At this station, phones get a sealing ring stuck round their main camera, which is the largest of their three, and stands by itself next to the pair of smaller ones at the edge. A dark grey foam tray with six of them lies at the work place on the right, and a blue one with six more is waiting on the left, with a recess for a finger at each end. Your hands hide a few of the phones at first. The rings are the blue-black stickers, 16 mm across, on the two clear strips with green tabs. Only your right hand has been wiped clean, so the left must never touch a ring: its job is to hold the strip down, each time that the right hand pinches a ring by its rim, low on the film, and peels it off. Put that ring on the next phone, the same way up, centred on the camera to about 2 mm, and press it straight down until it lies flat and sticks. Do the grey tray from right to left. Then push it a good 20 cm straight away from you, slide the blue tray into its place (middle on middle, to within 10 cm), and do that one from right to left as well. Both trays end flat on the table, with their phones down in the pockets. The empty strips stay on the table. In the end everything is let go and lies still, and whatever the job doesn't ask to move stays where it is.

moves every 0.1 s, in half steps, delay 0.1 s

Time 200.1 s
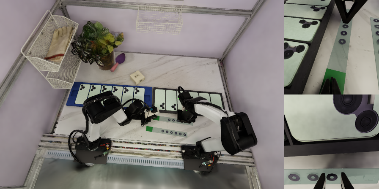C560 R569728333501600500599499484021 L528727339587548510510503400002

R500506496498500500488 L492516497497500506500
R500506496498500500488 L491516495497500506500
R500506496498500500494 L492516497495498507500
R502506496 L492516497495498507500
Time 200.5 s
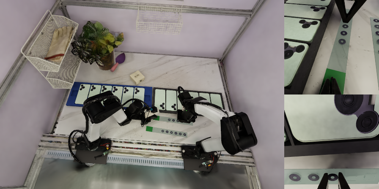C560 R569728333501600500599499484013 L528727339587547510510503400002

R502506496 L491516495497500506500
R502506496 L491516495495500507500
R502500498498500500504 L491516495495500507500
R502496498 L491516495495500507500
R502482498 L492516497497500506500
R502470500 L492516497497498508500
R509430509 L492516497497498508500
R518392516 L491516495497500506500
R539396532 L491516495497500506500
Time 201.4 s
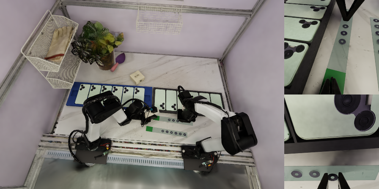C560 R569723334501600500599499484013 L528727339587548510510502400002

R560422540 L491516495497500506500
R570456531494496499500 L491516495497500506500
R568474535494492499500 L493516495495500507500
R565480544496490500500 L493516495497500506500
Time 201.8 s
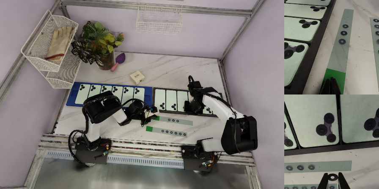C560 R579715341501600500598499480013 L528727339587548510510502400002

R559482548500490500500 L491516495497500506500
R544482542502490502500 L491516495497500506500
R536490535504490502500 L493516495497500506500
R531494529504490502500 L491516495497500506500
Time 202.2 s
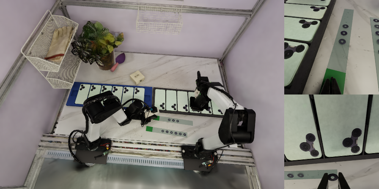C560 R587715347501600498598499481013 L528727339587548510510502400002

R527498531504492502500 L492516497497500506500
R524496534506494501500 L491516495497500506500
R520492534508496501500 L491516495497500506500
R519490532508496499500 L491516495495500507500
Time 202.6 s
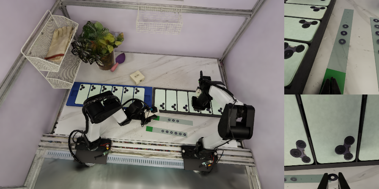C560 R590717349501600497599499483013 L528727339587548510510502400002

R519490530508498499500 L493516495495500507500
R519492530508498499500 L491516495497500506500
R521492528508498499500 L492516497497500506500
R517488526508498499500 L492516497497500506500
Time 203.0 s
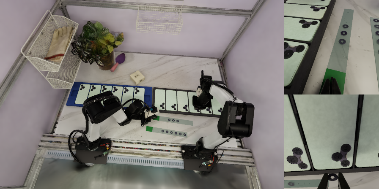C560 R592719350501600497599499483013 L528727339587548510510502400002

R513484525508498499500 L492516497497500506500
R510482523508498499500 L492516497497500506500
R510482519506498499500 L492516497495498507500
R510484517506498499500 L492516497495498507500
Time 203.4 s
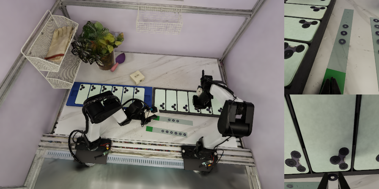C560 R592719351501600497599499484013 L528727339587548510510502400002

R510484517 L492516497497500506500
R507486513 L494516497497500506500
R503492508 L493516495497500506500
L492516497497500506500
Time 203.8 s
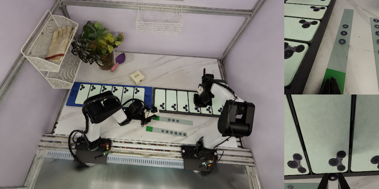C560 R594717354501600500599499485013 L528727339587548510510502400002

L493516495497500506500
L493516495497500506500
R502504498 L491516495495500507500
R504510496 L491516495497500506500
R504518496 L493516495497500506500
R502526496 L492516497497500506500
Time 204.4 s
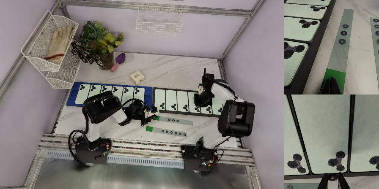C560 R594717354501600501599499485013 L528727339587548510510502400002

R499534494 L491516495497500506500
R499538492 L493516495497500506500
R499534494 L491516495497500506500
R499530494 L491516495495500507500
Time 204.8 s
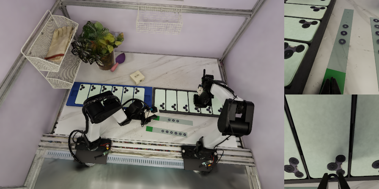C560 R594720354501600500599499485013 L528727339587548510510502400002

R500530496 L491516495497500506500
R499526494 L491516495497500506500
R499526492 L492516497497500506500
R499526492 L493516495497500506500
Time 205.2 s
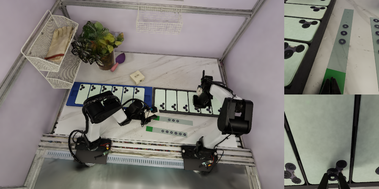C560 R594723354501600500599499485013 L528727339587548510510502400002

R499524492 L493516495497500506500
R500520496 L491516495495500507500
R499516494 L491516495497500506500
R500514496 L494516497497500506500
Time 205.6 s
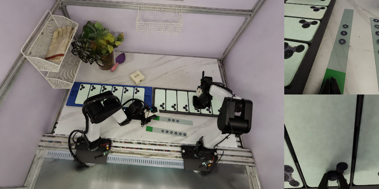C560 R594724354501600500599499485013 L528727339587548510510502400002

R500514496 L491516495497500506500
R500514496 L493516495497500506500
R500510496 L494516497497500506500
R500506496 L491516495497500506500
R500506496 L491516495497500506500
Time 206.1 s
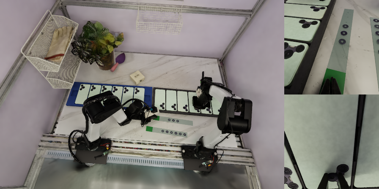C560 R594725354501600500599499485013 L528727339587548510510502400002

R500506496498502502527 L491516495497500506500
R500506496498500502527 L493516495495500507500
R501506494498500500517 L493516495497500506500
R511506493497502494500 L491516495497500506500
